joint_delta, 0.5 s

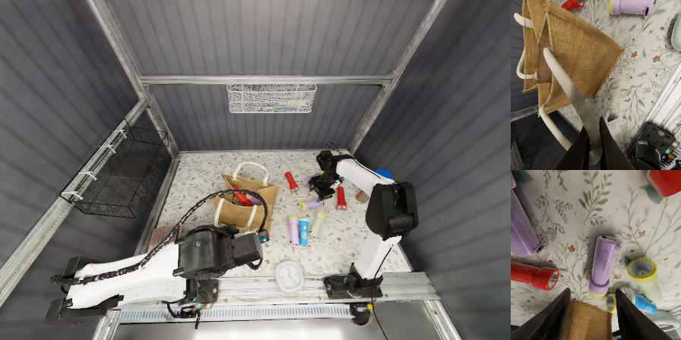R joints 7 112 86 -63 -7 76, 363 -235 83, 0 14 -99, -93 -36 -5, 57. L joints -78 63 67 -78 -33 6, 134 129 229, 58 -9 -81, -81 -22 -55, 10. Camera -51 61 796, 63 -1 -78, -2 -100 0

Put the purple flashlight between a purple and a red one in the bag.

R470512493487493534501 L498495469518506478490
